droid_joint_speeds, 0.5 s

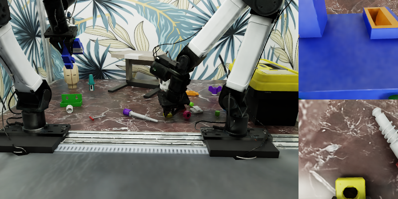R joints 62 77 25 -15 21 39, 170 -113 18, 47 16 -87, 32 -95 0, 27. L joints -12 62 69 -72 -5 -11, 233 269 231, 41 -1 -91, -1 -100 0, 26. Camera -658 -73 354, 95 4 -32, 4 -100 0

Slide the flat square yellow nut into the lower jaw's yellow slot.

[-0.15, -0.37, 0.19, -0.26, -0.12, -0.52, 1.00, 0.00, 0.00, 0.00, 0.00, 0.00, 0.00, 1.00]
